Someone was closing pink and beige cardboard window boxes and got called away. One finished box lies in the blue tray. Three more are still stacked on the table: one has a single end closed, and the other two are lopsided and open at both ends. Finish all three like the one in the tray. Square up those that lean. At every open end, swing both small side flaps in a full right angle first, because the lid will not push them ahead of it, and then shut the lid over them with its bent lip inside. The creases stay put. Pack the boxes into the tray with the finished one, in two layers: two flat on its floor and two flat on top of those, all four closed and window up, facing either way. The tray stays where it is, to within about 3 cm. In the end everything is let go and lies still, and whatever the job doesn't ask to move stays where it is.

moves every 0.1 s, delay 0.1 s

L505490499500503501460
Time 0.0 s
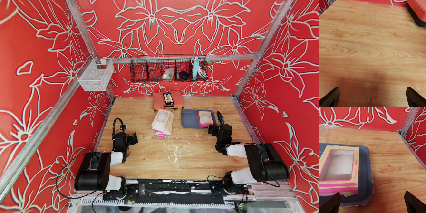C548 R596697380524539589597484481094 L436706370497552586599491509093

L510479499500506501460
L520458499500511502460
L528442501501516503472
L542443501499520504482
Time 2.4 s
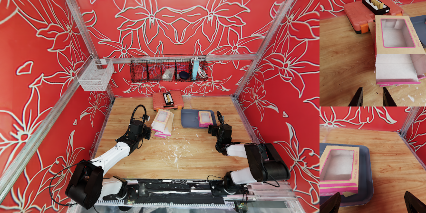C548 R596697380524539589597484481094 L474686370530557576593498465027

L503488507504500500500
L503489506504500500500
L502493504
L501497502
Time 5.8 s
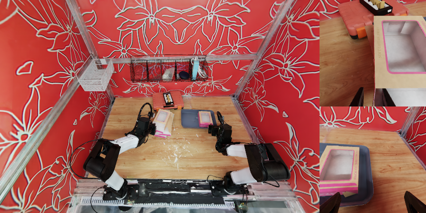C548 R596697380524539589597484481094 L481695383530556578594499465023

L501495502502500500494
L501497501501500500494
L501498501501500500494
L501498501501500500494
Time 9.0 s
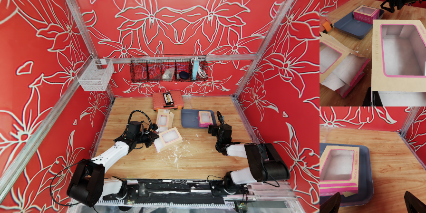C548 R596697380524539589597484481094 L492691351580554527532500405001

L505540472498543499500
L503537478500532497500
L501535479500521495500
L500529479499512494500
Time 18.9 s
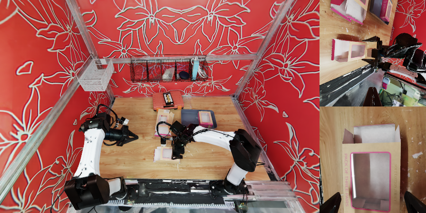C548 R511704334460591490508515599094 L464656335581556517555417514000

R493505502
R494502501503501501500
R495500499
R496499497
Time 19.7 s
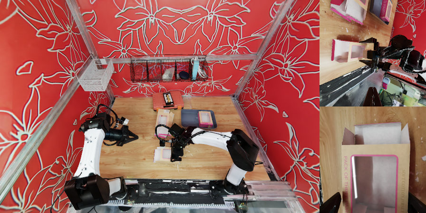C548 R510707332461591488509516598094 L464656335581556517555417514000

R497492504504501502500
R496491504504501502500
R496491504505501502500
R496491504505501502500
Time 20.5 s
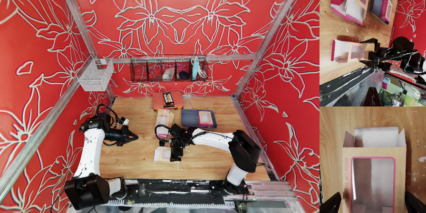C548 R509705332460591491509513599094 L464656335581556517555417514000

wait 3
R500500498
R500500497
R500500496
R500500495
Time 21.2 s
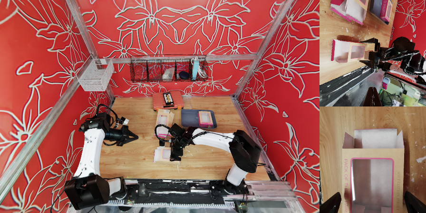C548 R509705332459591492509513599094 L464656335581556517555417514000

R500500496
R500500497
hold
hold
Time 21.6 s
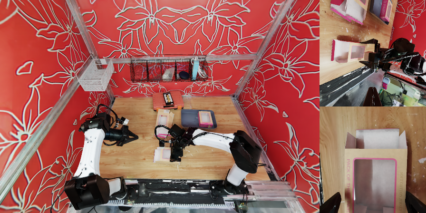C548 R509705331459591492509513599094 L464656335581556517555417514000

R501501499502500500500
R501502498504500499500
R500503499506500499500
R499503500507501499500
R499504502508501500500
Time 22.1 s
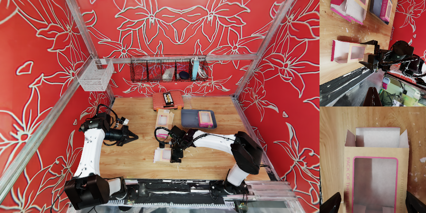C548 R509706330460592496508508599094 L464656335581556517555417514000

R499504503508501500500
R498504504506501500500
R497504505504501500500
R496505504
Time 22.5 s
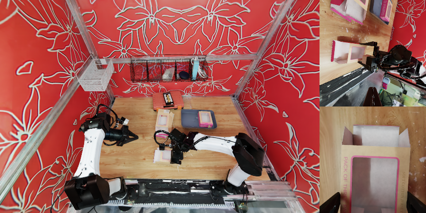C548 R509707330461592501508502600094 L464656335581556517555417514000

R496508503
R497509502
R497511501
R497514501
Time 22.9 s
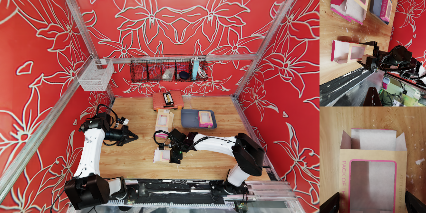C548 R508707331459591503509500600094 L464656335581556517555417514000

R497516501
R498515500
R499513500
R500510500
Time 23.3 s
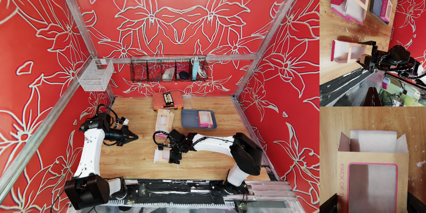C548 R507708331459591504509500600094 L464656335581556517555417514000

R501510500
R501511500
R501511500
R501509499
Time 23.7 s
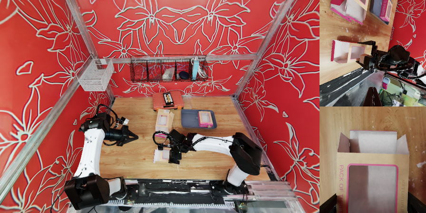C548 R507709331459591504509500600094 L464656335581556517555417514000

R501505500
hold
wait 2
R500500500500500500495
R500500500500500500495
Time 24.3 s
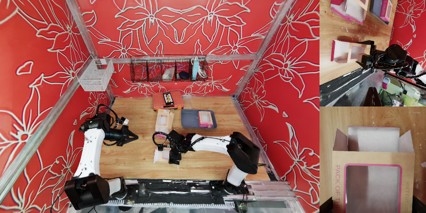C548 R507711331461592503509501600093 L464656335581556517555417514000

R500500500500500500494
R500500500500500500494
R500500500500500500495
R500500500500500500495
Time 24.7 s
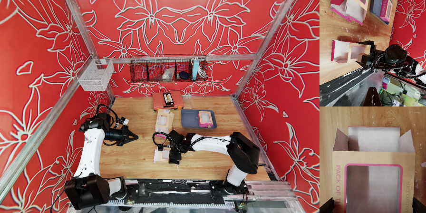C548 R507711331461592503509501600090 L464656335581556517555417514000

R500498500500500500507
R500496500
R500483500 L504502501
R500470500 L509504502
R500455500500498502500 L511505502
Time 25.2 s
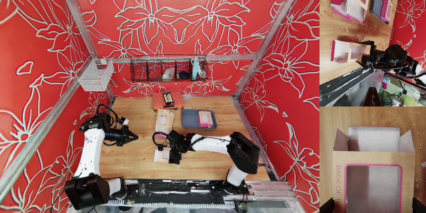C548 R507710331462592502509501600090 L465657335581556517555417514000

R498444501501497506500 L511504503
R499440500501496508500 L509502504502498501500
R500443505500492510500 L509501505502498501500
R500447512498489512500 L508502505502498501500
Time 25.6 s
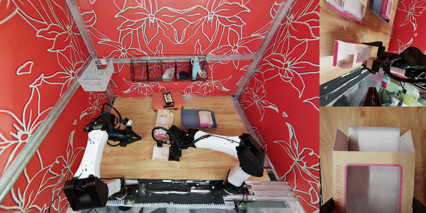C548 R506697332458591503508500600090 L469659335581556515554417514000

R500450516498487514500 L507503505502497501500
R497458522498485515500 L507503505502497501500
R495466524499483516500 L508502505502497501500
R493474526498483515500 L507501506502498502500
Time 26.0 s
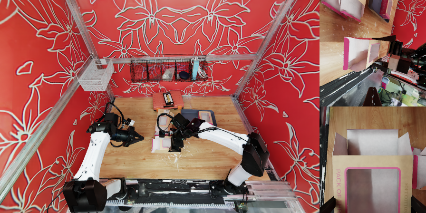C548 R506684341447585499501501600090 L472660336582556515554417515000

R494483516498486512500 L504501506502498502500
R494485512498487511500 L503501506502497502500
R494484510499488511500 L503502505502497502500
R493483512499489511500 L503502504502498501500
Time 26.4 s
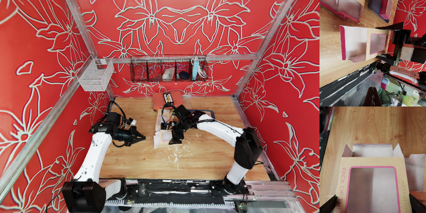C548 R505682349440579493492502600090 L474661337581556515554417515000

R495485512499490510500 L502500504503498501500
R497486509499491508500 L501499504503498501500
R497487505499492507500 L501499503503498501500
R497487504499493507500 L501499503503499502500
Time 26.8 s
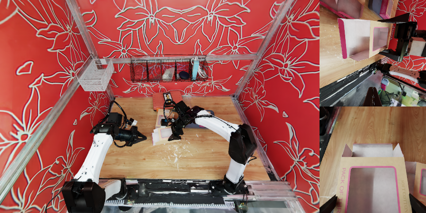C548 R504680354435576489485502599090 L475662337582556515554417515000

R498488504499494507500 L501499502503499502500
R498488505499494507500 L501499503503499502500
R498489505499495507500 L501499503503498501500
R498489502499495506500 L500499503503498501500
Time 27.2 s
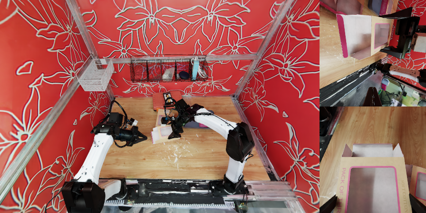C548 R503679356433573487482502598090 L476662337581556515554417515000

R498490499499496505500 L500499502502498501500
R498490498499497504500 L499498502503499502500
R498490498499497504500 L499498502503499502500
R499490499499497504500 L499498502503499501500
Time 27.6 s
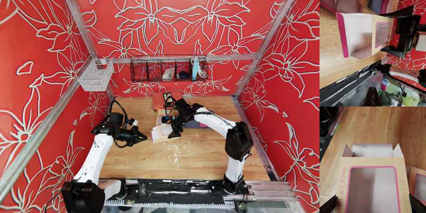C548 R503679357432572486481501598090 L476662337581556516555418515000

R499490499499497503500 L499499502
R499492499500498503500
R500495498
R500499498
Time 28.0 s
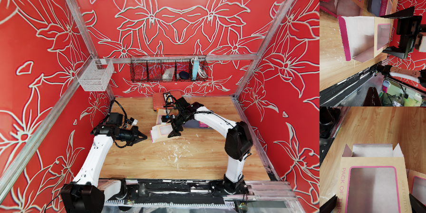C548 R502677357431570484479501598090 L476661338581556518555417513000

hold
hold
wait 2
R500499499498500505500
R500498499497500511500
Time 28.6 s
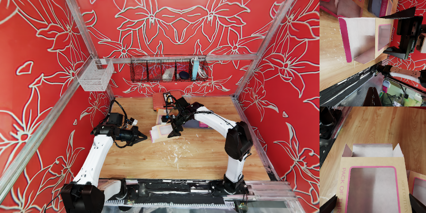C548 R502676357430570483478501598090 L476662338581556518555417513000

R499496499496500517500
R496490500497500521500
R492481500498499524500
R490477501499499525500
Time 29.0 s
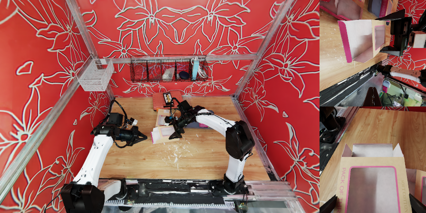C548 R504680356421558479478506597090 L476662338581556518555417513000

R491478501500499519500
R493480501502499513500
R494481501503500508500
R496485500502500505500
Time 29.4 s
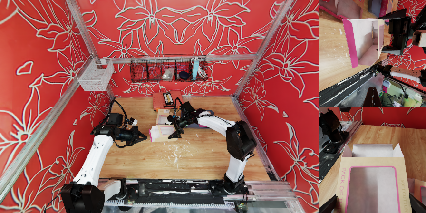C548 R502678357414546477477504597090 L476662338581556518555417513000

R498488500501501503500
R499490499
R499491499
R499494499
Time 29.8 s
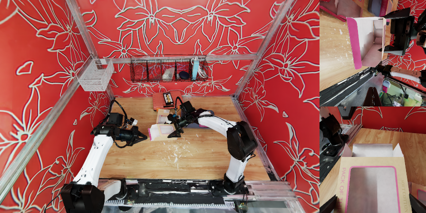C548 R501675357413544478477503597090 L476662338581556518555417513000

hold
R500502500
R500503500
R500502500
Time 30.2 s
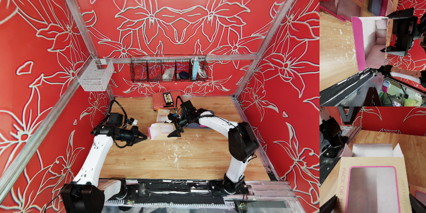C548 R501674357413544479478503597090 L476662338581556518555417514000

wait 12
L515503497499500503500
L529507494497501507500
L530507494498500507500
L522508505500495506500
L514511515502492503500
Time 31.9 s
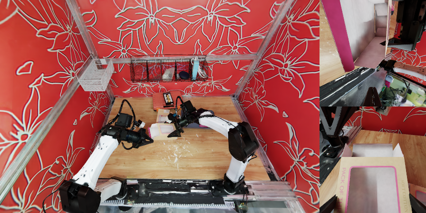C548 R501674357413544479478503597090 L485665333579561509560421513000

L508509523502493502500
L503503527503494501500
L499500529503495501500
L498496528504496501500
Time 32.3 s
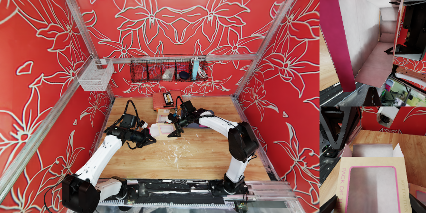C548 R501674356413544479478503597090 L488669337577563510561422516000

L500492527506496500500
L502491525507497500500
L502492520507498500500
L502492519506498500500
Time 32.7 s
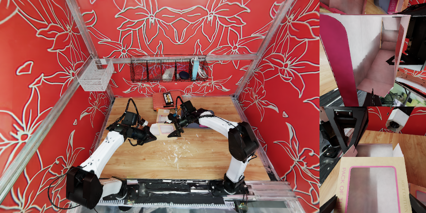C548 R502674356413544479478503597090 L488671341577563510561423518000

L503492518506498500500
L504491518506498500500
L506492517505498500500
L507492517505497500500
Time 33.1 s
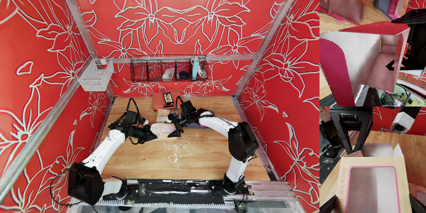C548 R502674357413544479478503597090 L489672344577563511561423517000

L506492515505497500500
L504491512505497500500
L502490511505497500500
L501491510504497500500
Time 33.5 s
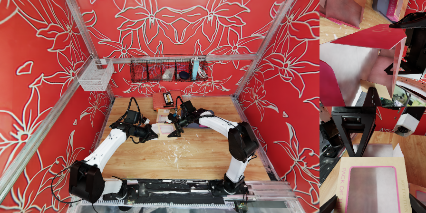C548 R502674357413544479478503597090 L490672345577563512561422517000

L501491509504498500500
L501491509504498500500
L501492508504498500500
L501494506
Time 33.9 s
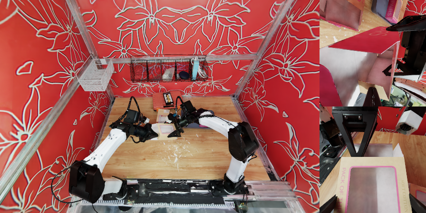C548 R502675357413544479478503597090 L490671347577563514561422516000

L500497503
L500498501
hold
hold
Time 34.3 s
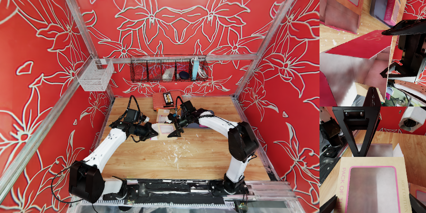C548 R501675357413544479478503597090 L490670348576562516561422516000

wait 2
L488492505501500496500
L476486511502500492500
L470483520501501493500
L471486524500503495500
L477491523498506496500
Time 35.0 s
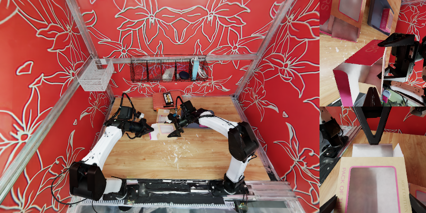C548 R501675357413544479478503597090 L483665355578559522557419515000

L487500524497506497500
L495505527496506497500
L501507519496505497500
L509511508497504497500
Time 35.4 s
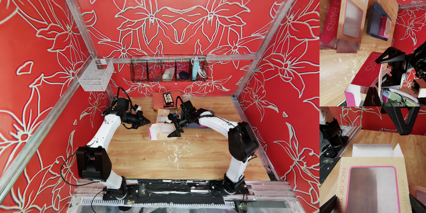C548 R501675357413544479478503597090 L479664366579558520556419513000

L516514497497503498500
L516511489498502497500
L514512483497501498500
L507508481497500498500
